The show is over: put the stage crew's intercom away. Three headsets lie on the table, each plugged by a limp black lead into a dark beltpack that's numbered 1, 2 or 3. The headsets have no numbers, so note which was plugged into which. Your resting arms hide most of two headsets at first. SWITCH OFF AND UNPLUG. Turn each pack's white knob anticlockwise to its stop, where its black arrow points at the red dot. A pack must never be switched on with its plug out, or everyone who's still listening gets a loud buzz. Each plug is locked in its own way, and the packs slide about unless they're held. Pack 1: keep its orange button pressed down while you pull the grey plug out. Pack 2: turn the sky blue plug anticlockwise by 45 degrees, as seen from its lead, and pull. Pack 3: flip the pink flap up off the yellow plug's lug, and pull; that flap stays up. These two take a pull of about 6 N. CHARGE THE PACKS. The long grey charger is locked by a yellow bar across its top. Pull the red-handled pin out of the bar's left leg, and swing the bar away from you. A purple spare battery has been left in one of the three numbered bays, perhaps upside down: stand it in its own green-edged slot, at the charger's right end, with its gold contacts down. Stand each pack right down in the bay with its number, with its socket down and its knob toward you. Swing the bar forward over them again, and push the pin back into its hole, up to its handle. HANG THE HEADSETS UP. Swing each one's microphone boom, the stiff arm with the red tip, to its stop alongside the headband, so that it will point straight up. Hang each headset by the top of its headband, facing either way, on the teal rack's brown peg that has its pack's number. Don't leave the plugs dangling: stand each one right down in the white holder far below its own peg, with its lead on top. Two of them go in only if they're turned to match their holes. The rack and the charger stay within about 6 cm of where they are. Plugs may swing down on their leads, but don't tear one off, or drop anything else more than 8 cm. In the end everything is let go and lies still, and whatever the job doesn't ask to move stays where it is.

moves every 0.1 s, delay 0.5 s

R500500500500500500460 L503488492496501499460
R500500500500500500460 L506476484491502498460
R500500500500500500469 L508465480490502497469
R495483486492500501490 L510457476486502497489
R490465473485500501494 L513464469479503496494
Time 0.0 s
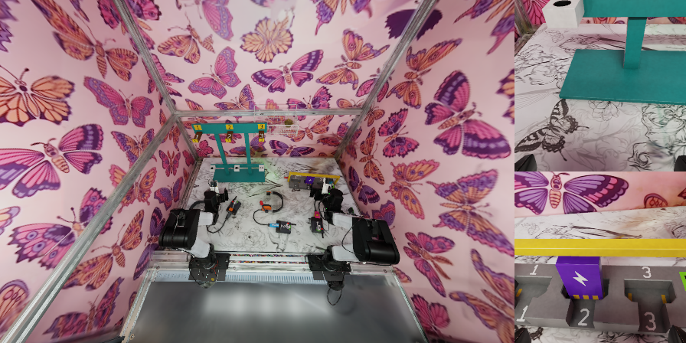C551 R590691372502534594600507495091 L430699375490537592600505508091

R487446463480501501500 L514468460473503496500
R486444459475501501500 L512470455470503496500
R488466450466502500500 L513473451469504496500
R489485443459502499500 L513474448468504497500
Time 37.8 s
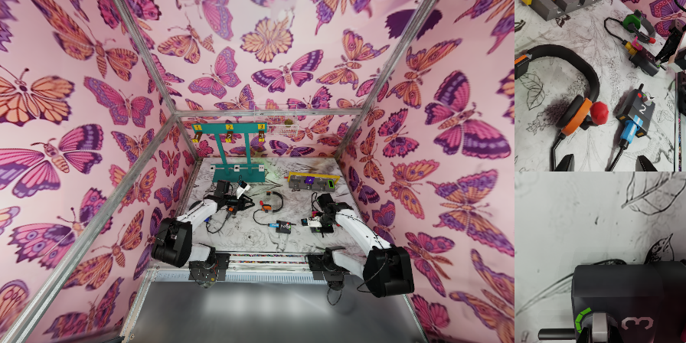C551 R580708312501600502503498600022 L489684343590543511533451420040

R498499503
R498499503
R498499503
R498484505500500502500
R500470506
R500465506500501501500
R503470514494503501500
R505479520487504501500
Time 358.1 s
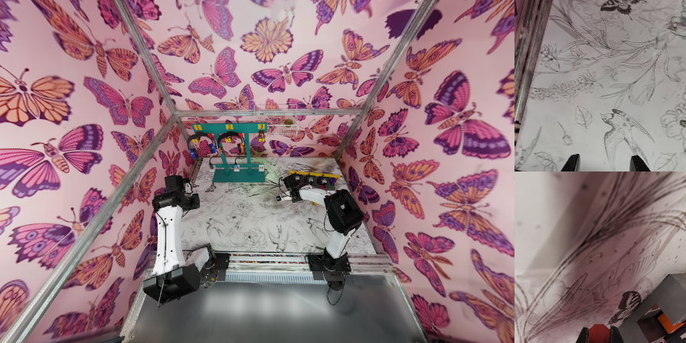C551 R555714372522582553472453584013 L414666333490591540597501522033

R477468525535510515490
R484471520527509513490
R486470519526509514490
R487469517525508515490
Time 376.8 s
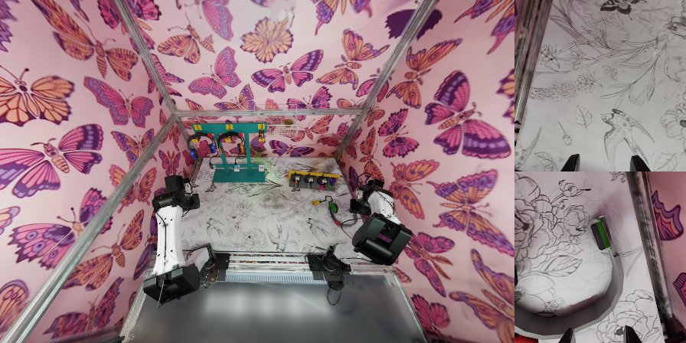C551 R634696328518598506590486458031 L414666333490591540597501522033

R500507492497507511500
R500508491497507511500
R499508492497506511500
R499508492497507511500
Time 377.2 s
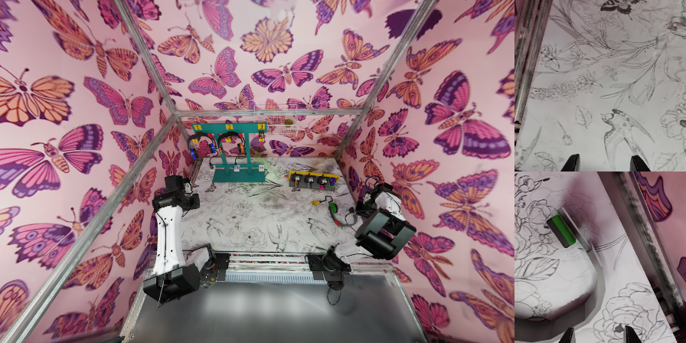C551 R637698326513599503585490449031 L414666333490591540597501522033

R497507492497506510500
R495505494497503509500
R493504495497501508500
R492504496497500508500
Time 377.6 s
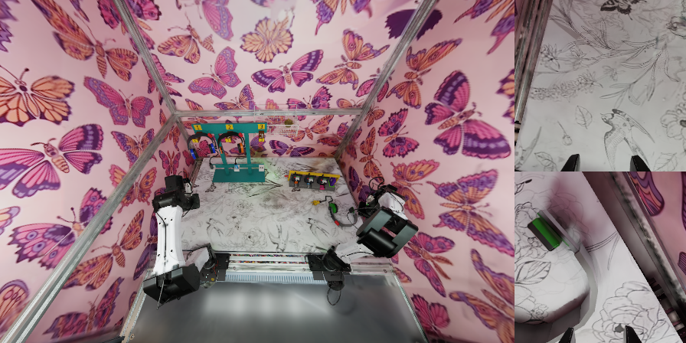C551 R639699324510599503581494442031 L414666333490591540597501522033

R493504496497500508500
R493504496497500508500
R493504496498500507500
R494502496498500505500
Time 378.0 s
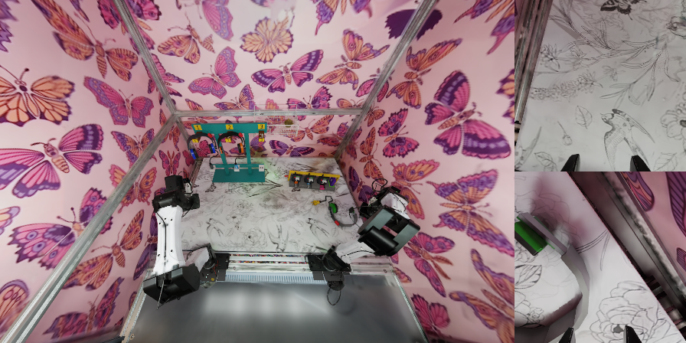C551 R641700323508600502579495438031 L414666333490591540597501522033

R496500498
hold
hold
hold
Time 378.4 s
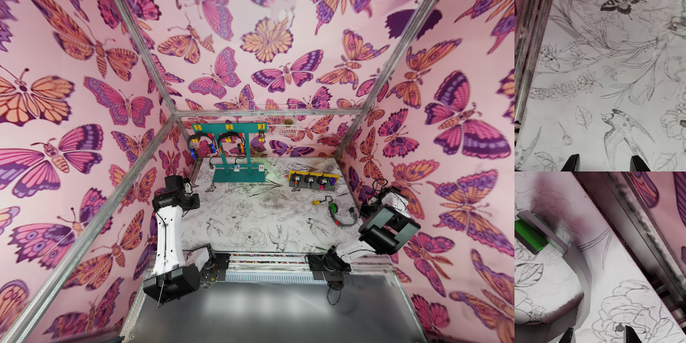C551 R640701323503600501578498438031 L414666333490591540597501522033

hold
hold
R498512501500502498500
R496522502500504498500
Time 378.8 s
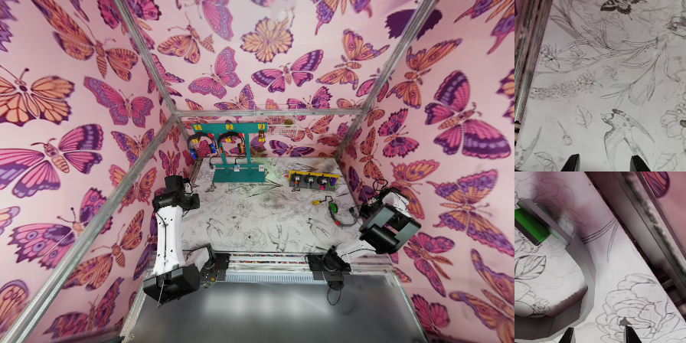C551 R638701322500600500578500438031 L414666333490591540597501522033

R494529502500506498500
R495528503500506497500
R498520505500505496500
R501517505501504496500
R502515503501503497500
R501516500500503498500
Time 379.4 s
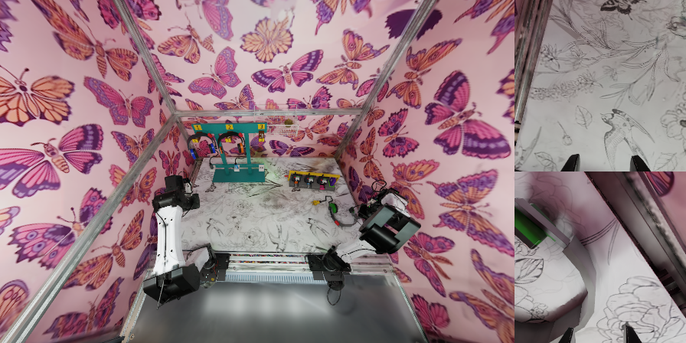C551 R637705322500600499577500436031 L414666333490591540597501522033

R500515499
R500514499
R500514499
R500514499
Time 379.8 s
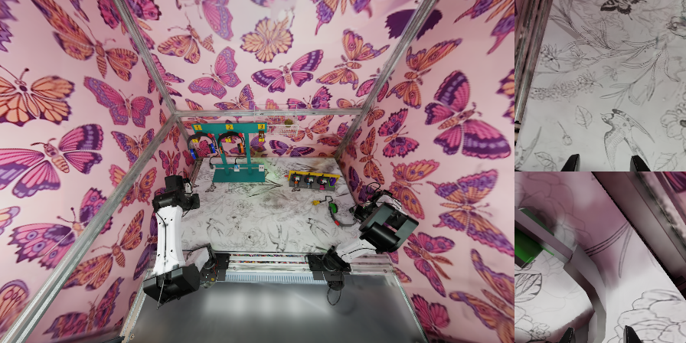C551 R637710324501600501574499433031 L414666333490591540597501522033

R499511498
R499508498
R499505498
R499505498
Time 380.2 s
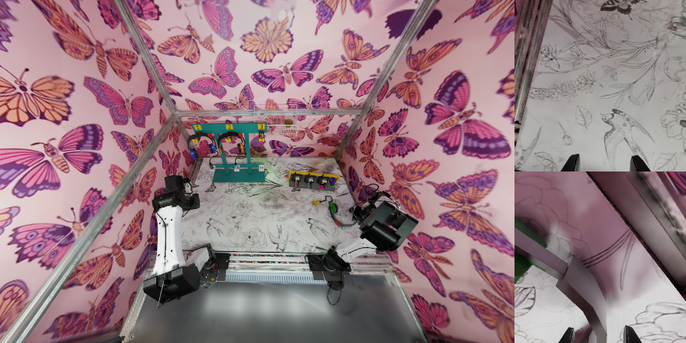C551 R637713324501600501574500432031 L414666333490591540597501522033

R499505498
R499504498
R499502499
hold
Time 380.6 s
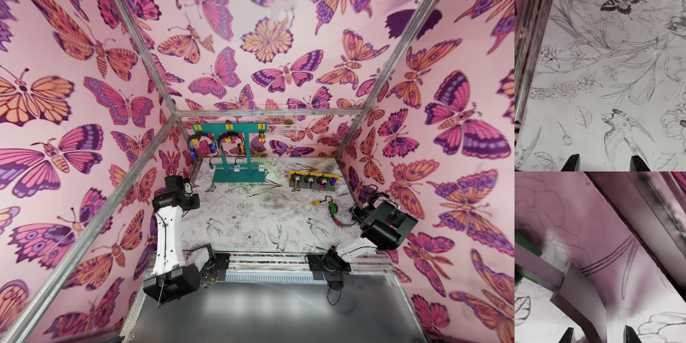C551 R637715324502600501573500432031 L414666333490591540597501522033

hold
hold
hold
R500500500500500500468
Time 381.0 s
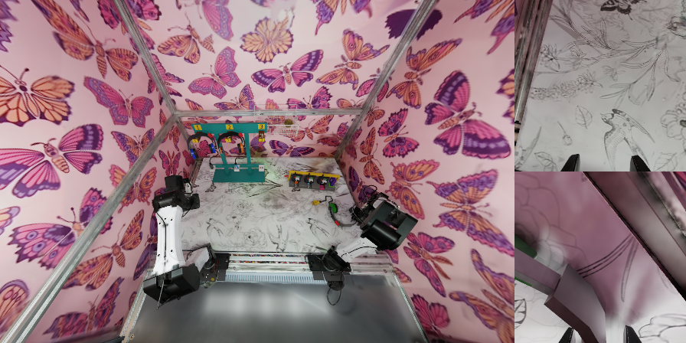C551 R637716323502600500573499432031 L414666333490591540597501522033

R500500500500500500468
R500500500500500500487
R499500500500500500493
R499500500500500500493
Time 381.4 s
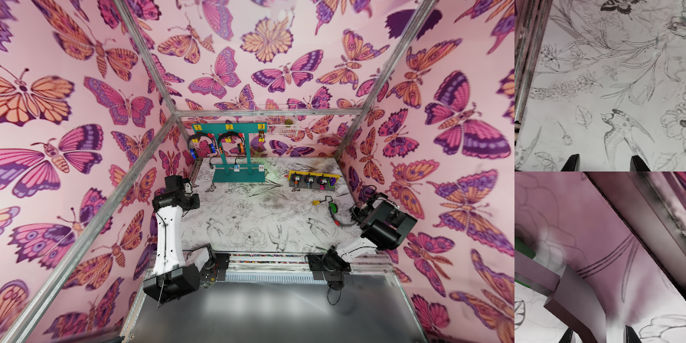C551 R637716323503600500573498431031 L414666333490591540597501522033

R499500500500500500493
R499476500500499500493
R498452501
R492442511500490500493
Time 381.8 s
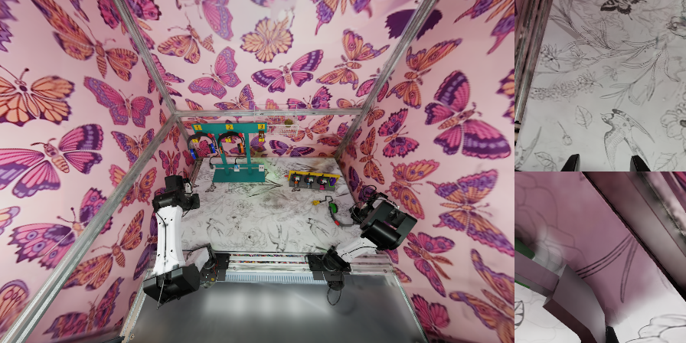C551 R637716323503600500573498432007 L414666333490591540597501522033

R488439522502483499493
R480454526502476500493
R475467523500473502493
R475474523499472502493
R476475526500472502493
R477478528500471502493
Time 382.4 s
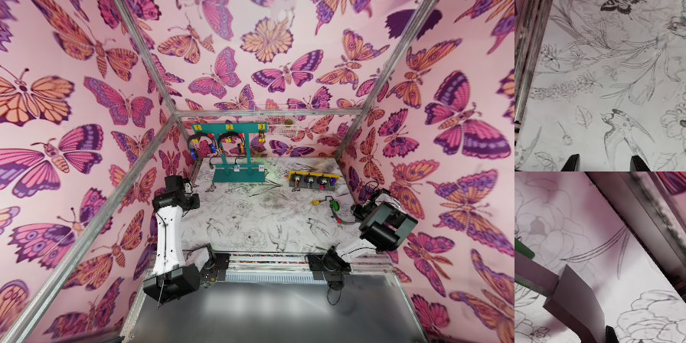C551 R636704327505600500577496436007 L414666333490591540597501522033

R476481528499471502493
R474483526499471502493
R473484525499471502493
R472485524500471502493
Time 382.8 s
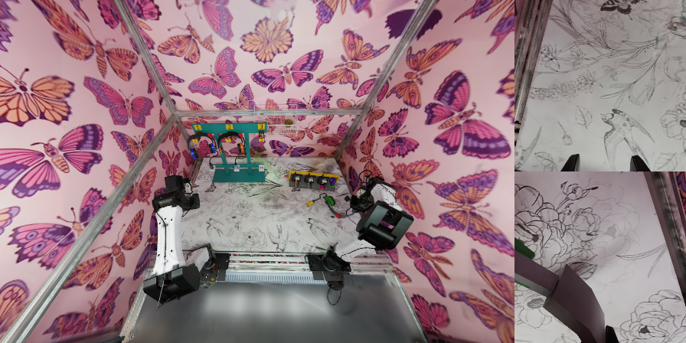C551 R629696336505600500591496459007 L414666333490591540597501522033

R471486523499471502493
R469488523499471502493
R468489522499471502493
R467491521500471502493
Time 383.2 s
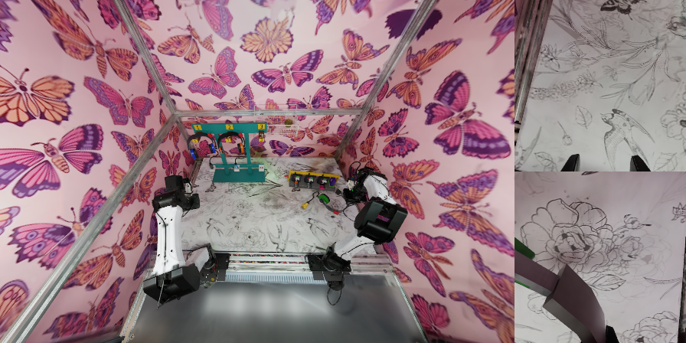C551 R622693346505600501599496486007 L414666333490591540597501522033

R466491519500471502493
R467492517500472502493
R470492515499475502493
R474493512499479502493
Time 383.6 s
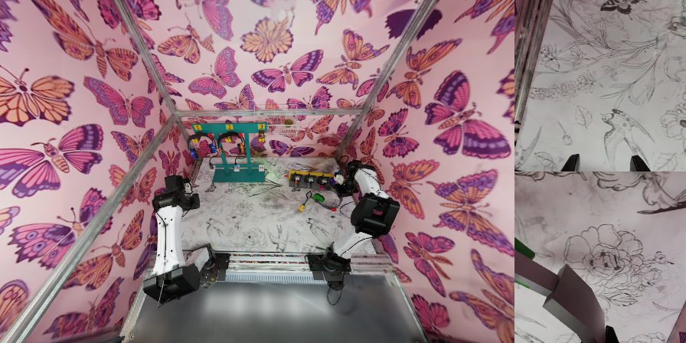C551 R612690354504600501599496514007 L414666333490591540597501522033

R484493506499486502493
R487494504499488502493
R488493503500489502493
R487493504500489502493
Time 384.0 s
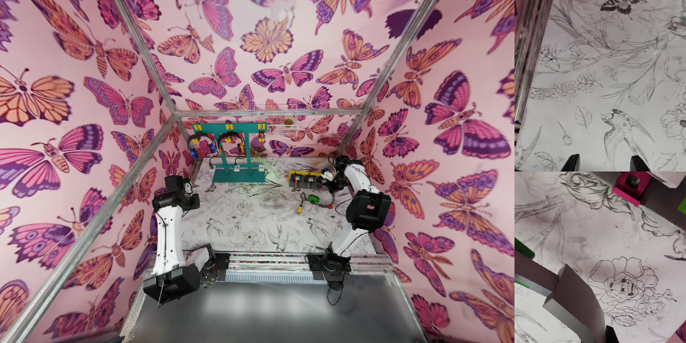C551 R601690362504600502590496543007 L414666333490591540597501522033

R486494504500489502493
R488494504500490502493
R489494504499491503493
R489494504499492503493
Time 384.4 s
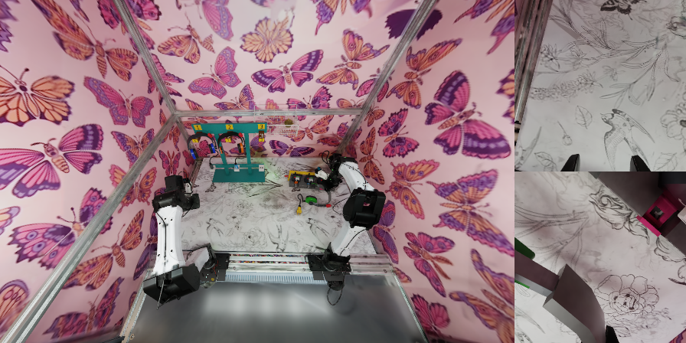C551 R598690363504600502586496551007 L414666333490591540597501522033

R490494503500492503493
R492494501500494503493
R494494500500495503493
R495494500500496503493
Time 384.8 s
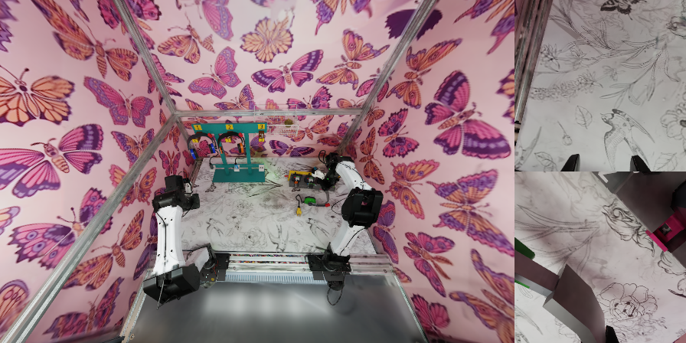C551 R594690364504600502581496558007 L414666333490591540597501522033

R495494500500497503493
R495494500500497503493
R496495500500498502493
R497496499
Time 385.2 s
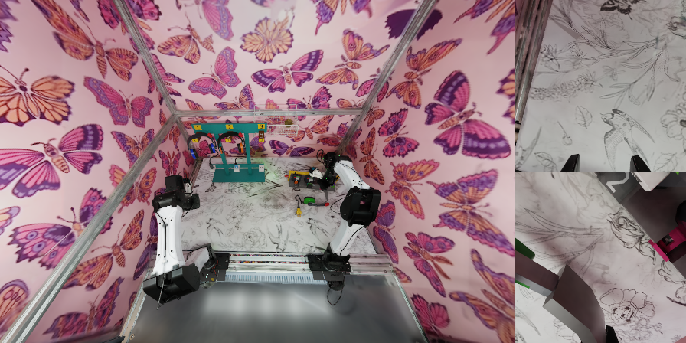C551 R593690365504600502579496561007 L414666333490591540597501522033

R498498499
hold
hold
hold
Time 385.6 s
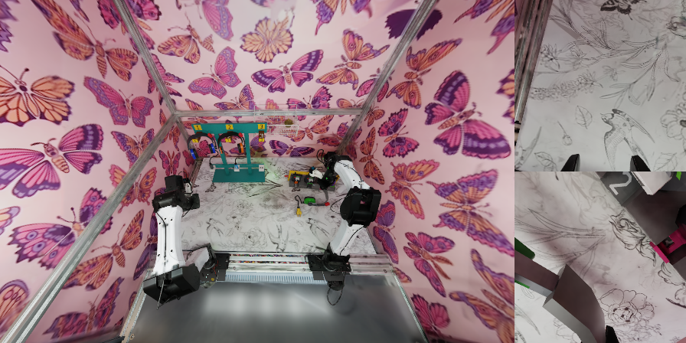C551 R592689366502600503578497563007 L414666333490591540597501522033

hold
hold
R487501504500492500493
R474501509500484500493
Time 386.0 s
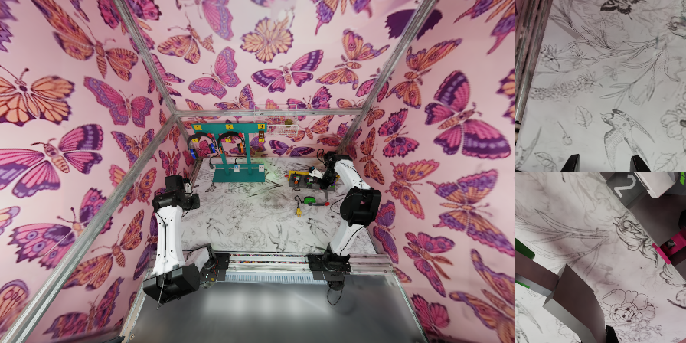C551 R592688365501600502577498563007 L414666333490591540597501522033

R462502511500477500493
R459504510499474500493
R460505507499474500493
R461505505499474499493
R460505503499474499493
R459505502499473499493
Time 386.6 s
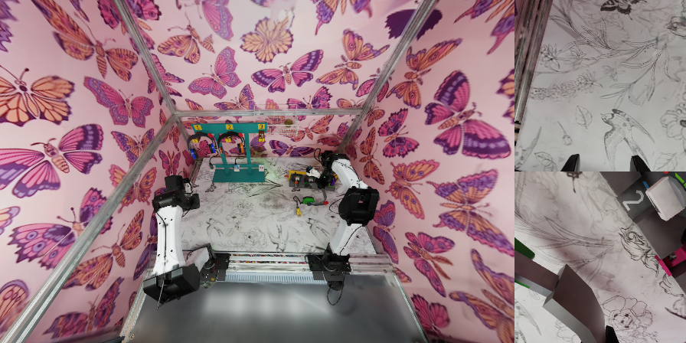C551 R583688369501600503566497575007 L414666333490591540597501522033

R460506500499473499493
R460507498499473499493
R475506497499482499493
R475506497499482499493
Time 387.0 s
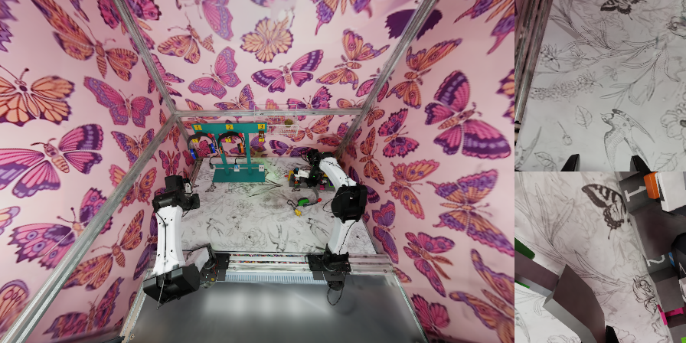C551 R570689371500600503546497589007 L414666333490591540597501522033

R472506497499481499493
R478505498499484499493
R472508495499482499493
R469509493499480499493
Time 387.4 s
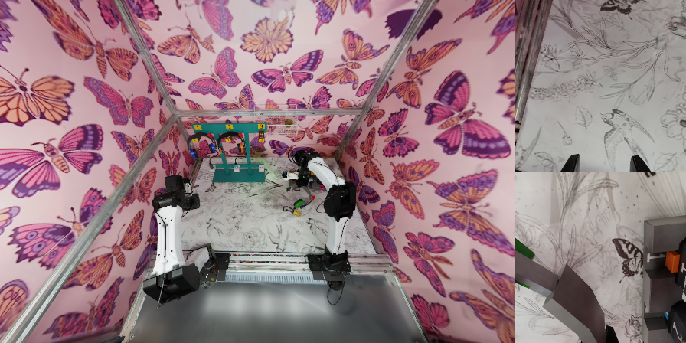C551 R556691371500600503519497598007 L414666333490591540597501522033

R476508495499484499493
R472510493499482499493
R471511492499481499493
R477509494500484499493
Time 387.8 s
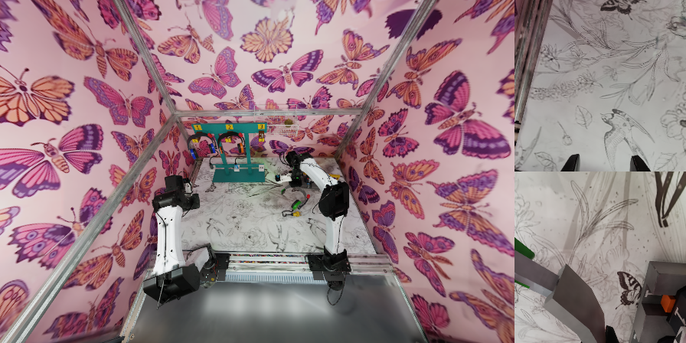C551 R547692371499600502502498600007 L414666333490591540597501522033

R473512491500482500493
R470513490500481500493
R475513493501484500493
R471517490500483500493
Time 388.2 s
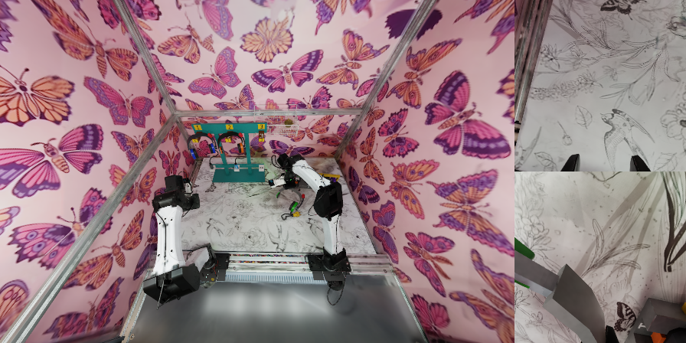C551 R537695369499600501483498598007 L414666333490591540597501522033

R470517490501481500493
R475515492501484500493
R472517490501482500493
R470518489501481500493
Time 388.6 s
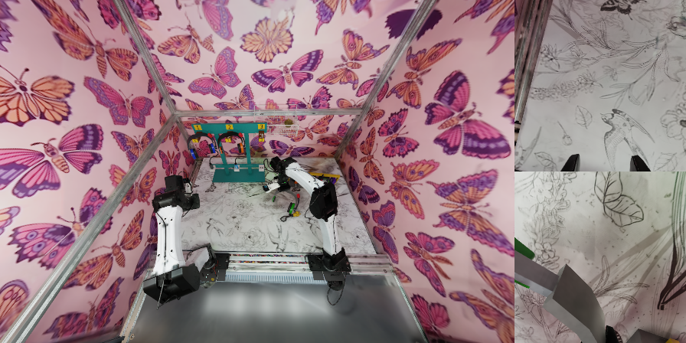C551 R527697365499600501464499593007 L414666333490591540597501522033

R473516491501484500493
R475518492501485500493
R479518496501488500493
R482520499501490500493
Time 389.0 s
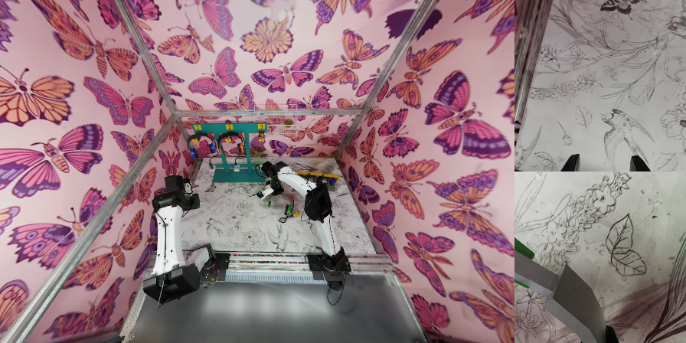C551 R518701361498600501448499585007 L414666333490591540597501522033

R484521501502491500493
R490515502502494500493
R494513503502497501493
R498513504
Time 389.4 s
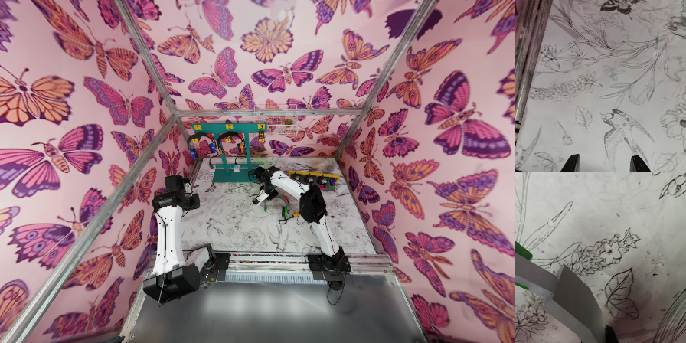C551 R510705357499600499434500575007 L414666333490591540597501522033

R501516503
R503518501
R503518500
R503519500
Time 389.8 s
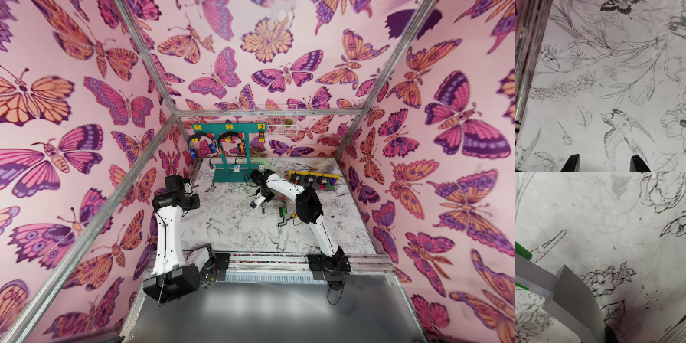C551 R506709356498600500428499570007 L414666333490591540597501522033

R503518500
R504515499
R504512499
R505510499
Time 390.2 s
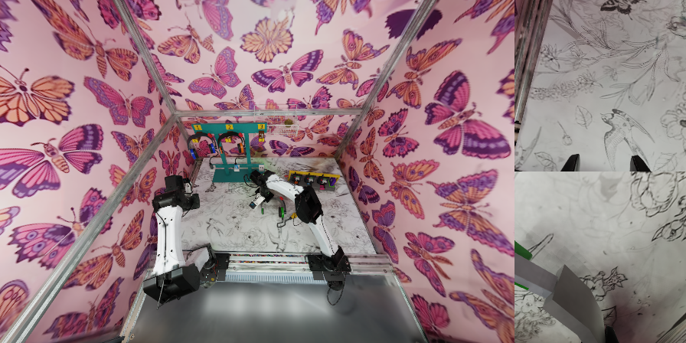C551 R505711357497600501428497569007 L414666333490591540597501522033

R505509499
R505509499
R505508499
R503506500
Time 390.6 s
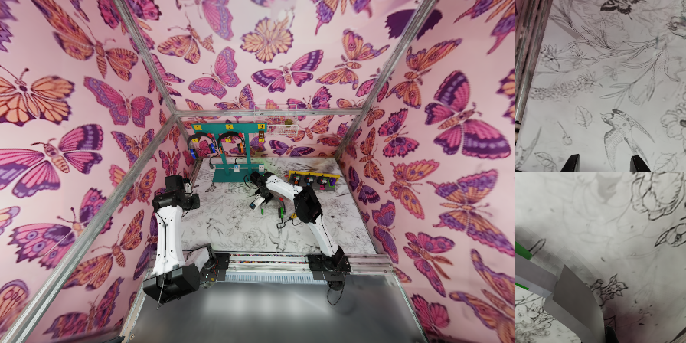C551 R505713357497600501428497569007 L414666333490591540597501522033

R502503500
R502501501
R502500501
R502499501
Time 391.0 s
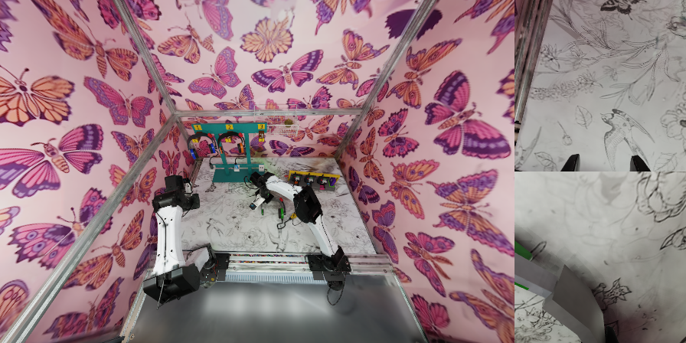C551 R505715357497600501428498569007 L414666333490591540597501522033

hold
hold
hold
hold
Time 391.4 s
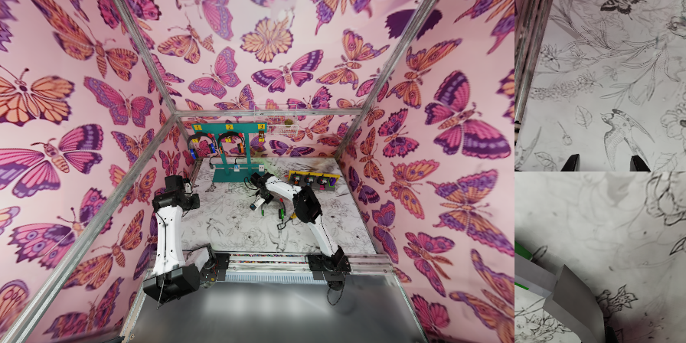C551 R505716357498600500428498569007 L414666333490591540597501522033

hold
R500499501500500499527 L512504503499504499500
R500499500500500499527 L524509506497509498500
R500499500500500500521 L533513509496513497500
R499499501 L535517509494513497500
R498499501 L535518509494512497500
R498499501 L535518510495511497500
R501484502501501501500 L531516509496509498500
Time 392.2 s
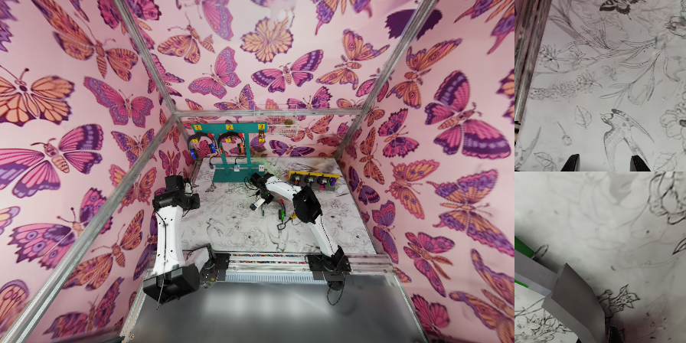C551 R506716356499600500428499569032 L417666334492591541598501518033

R504469503501503501500 L527514509496507498500
R507457503501504501500 L524512508497506499500
R507461502500504501500 L517509506498504499500
R519462504501511501500 L520510507497505499500
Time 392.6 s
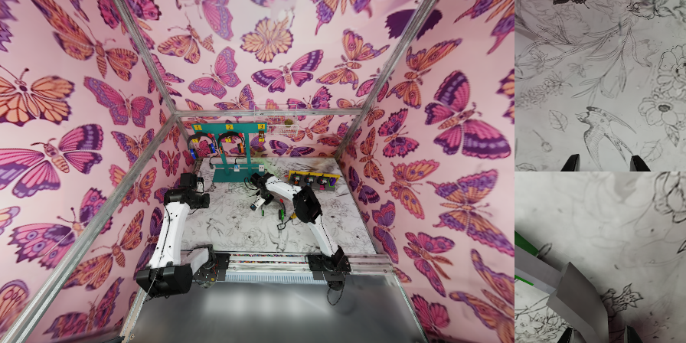C551 R506716356499600500428499569033 L429671336501594535600499501033

R529462506501517502500 L524512508496506499500
R530464506502517503500 L524512507496506500500
R533464508503520504500 L527512509496506500500
R535468507502523504500 L530511510497507500500
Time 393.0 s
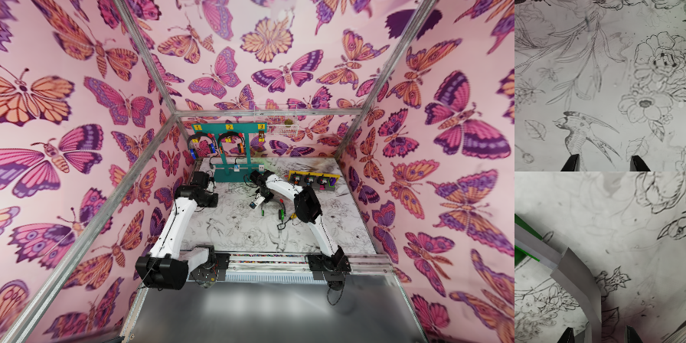C551 R506709358499600501429498570033 L438674338505595531600497491033

R526477504501518503500 L523508510498505500500
R528477504502520503500 L525507512498505500500
R531477504502522504500 L529505514499505500500
R524480502502518504500 L525503512499504500500
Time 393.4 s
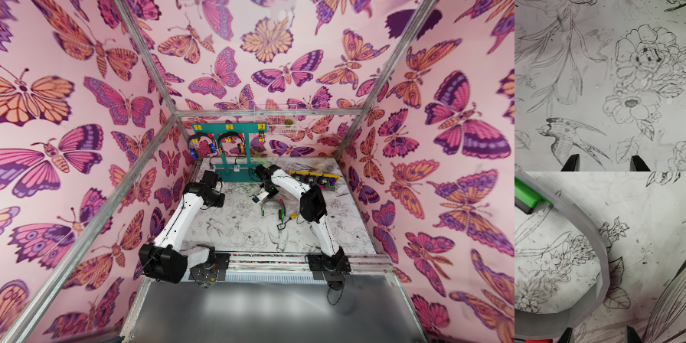C551 R514700361497600503440496580033 L445678340508596525598497483033

R527475504503521505500 L527506511498504500500
R530475504504523505500 L528507511498504501500
R536474502504526505500 L536510513497505501500
R539472503504528506500 L540513514496505502500
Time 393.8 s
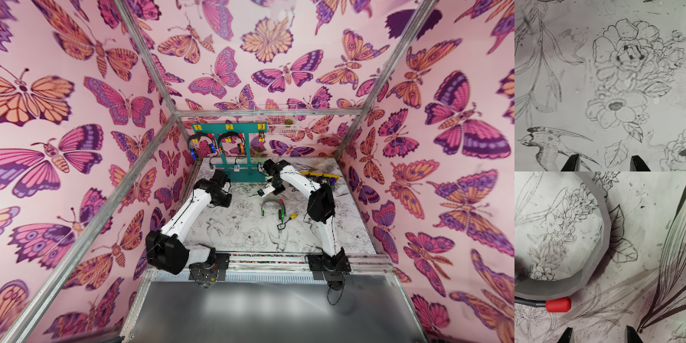C551 R523695363497600504457495590033 L454683342509598519597496475033

R539472502505529507500 L538512514496504502500
R538474499505529507500 L538512514497503502500
R537476497505529507500 L537512513497502502500
R535477497505528507500 L537512512497502503500
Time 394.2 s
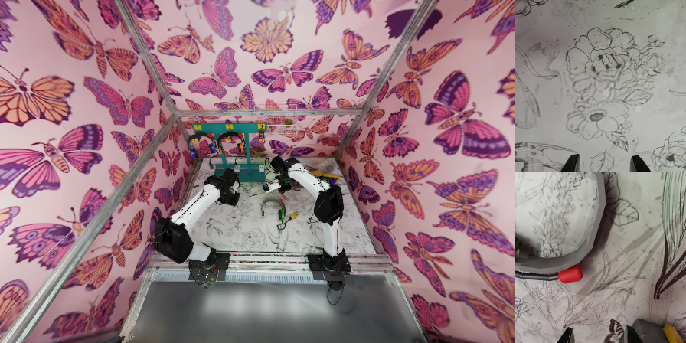C551 R533689364496600507478492597033 L464686344510598515594496468033

R534478496506528507500 L537513512496501504500
R534479495506529507500 L537513511496501504500
R534481493506529508500 L535514509495501505500
R533481493507529508500 L533515507494500506500
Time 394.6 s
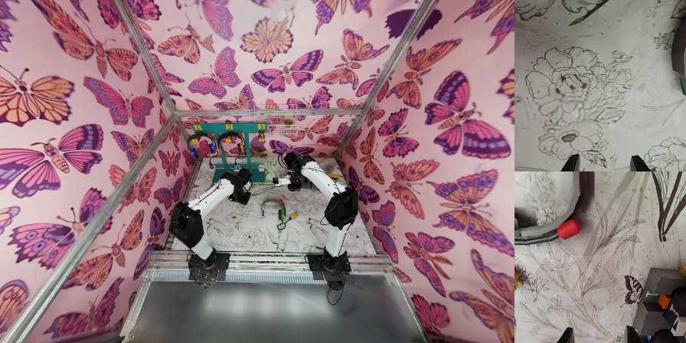C551 R547682364495599512506489599033 L477691347508599509592496462033

R532482491507529508500 L532515506494500507500
R530483490507528508500 L531516504494500507500
R529484489507528508500 L517511499495499506500
R529486488507528508500 L504507496496498506500
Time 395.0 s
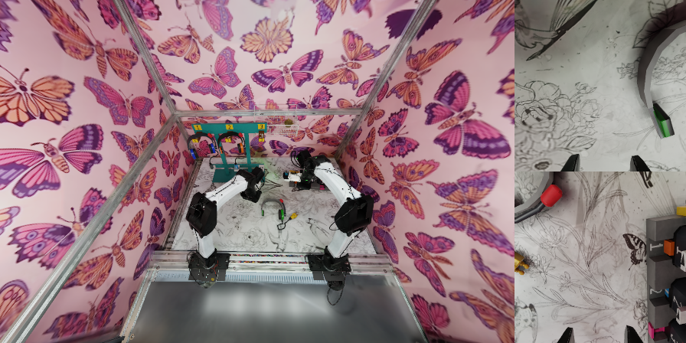C551 R559677361496599516534486593033 L491695352507600507591496458033

R528487487507528508500 L494503494496498505500
R527488487508528508500 L494501496497498504500
R526488486508528508500 L495503497498499504500
R525489485508528508500 L495504497498499504500
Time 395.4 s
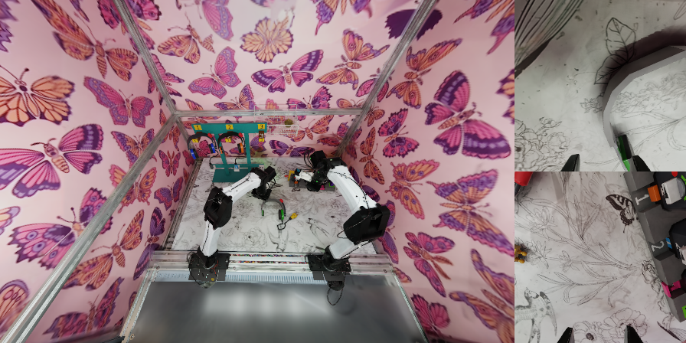C551 R571673356497598521560485579033 L504700356505600503590497456033

R523490485509528508500 L496503498498499503500
R522492484509528508500 L497502499
R521493484509528507500
R521494485509528507500
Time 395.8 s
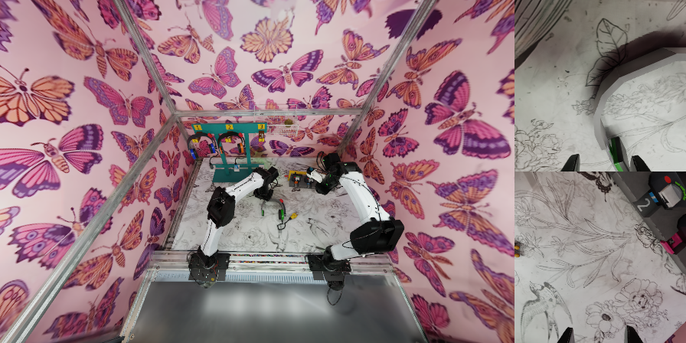C551 R581670350499597525580485558033 L504699355503600502590498457033

R520495485510528507500
R520496484510528507500
R513496491509520505500
R511496493509519505500
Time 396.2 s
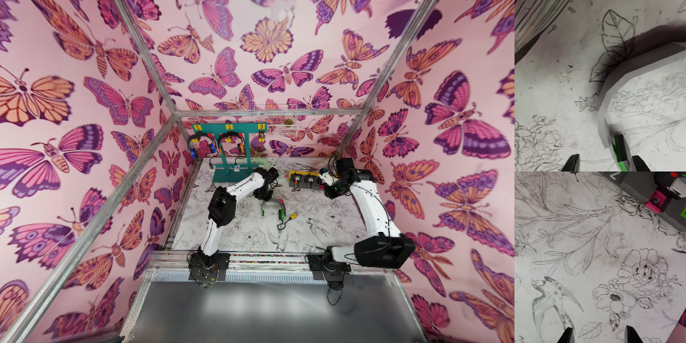C551 R589667343502596529594488533033 L502700354500600500591500458033

R510498494508517505500
R511499493508518505500
R507497497508513503500
R505497499508511503500
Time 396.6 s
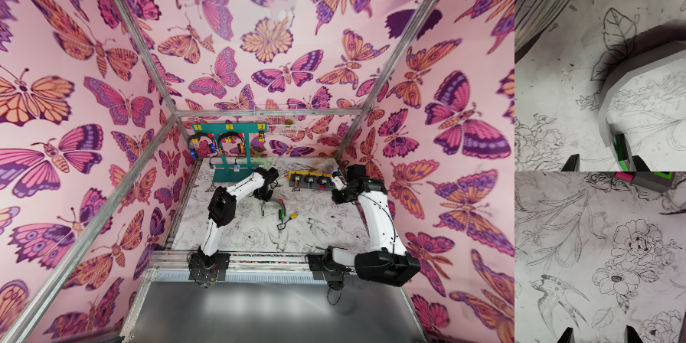C551 R596667336507594533599491506033 L502700354500600500591500458033

R506498500507510502500
R507498499507510502500
R507497499507510502500
R507497499507509502500
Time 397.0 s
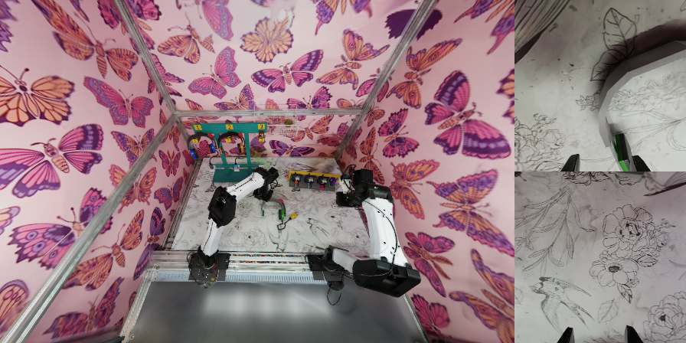C551 R599667332509593534599494490033 L502700354500600500591500458033

R506498499507509502500
R504499500507507502500
R502498503506505501500
R502497505506503500500
